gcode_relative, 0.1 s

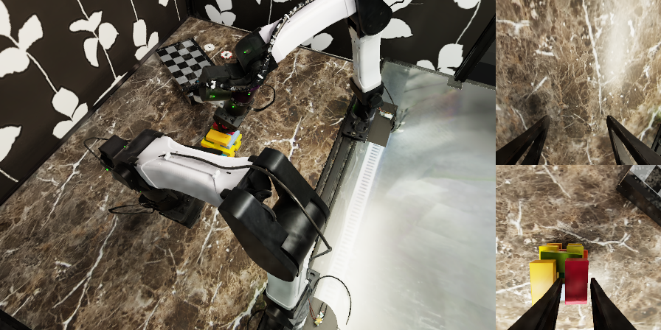R 321 -41 79, 33 -1 -94, 0 -100 1, 39. L 292 235 98, -1 -17 -99, -100 1 1, 80. Camera 27 455 740, 24 -51 -83, -91 -42 0

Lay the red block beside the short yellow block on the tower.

T1 G91 G1 X-0.6 Y-0.8 Z8.8 A-0.3 B0.3 C0.0 S43.9
T2 G91 G1 X0.0 Y0.0 Z0.0 A0.0 B0.0 C0.0 S79.6
